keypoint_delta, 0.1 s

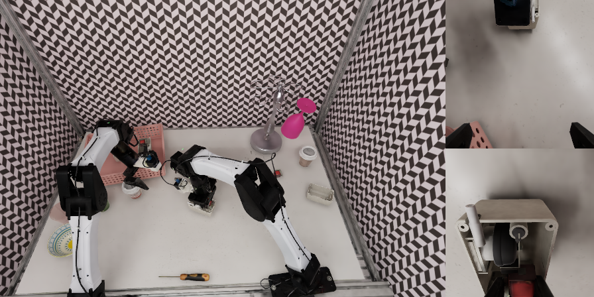R -56 823 441, 15 99 -7, 39 1 92, 28. L -263 775 519, 57 80 -19, -36 3 -93, 87. Camera 874, 0 76 65, 100 0 0

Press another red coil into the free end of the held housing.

R512499493479504542457504490 L500499495499494488502503497
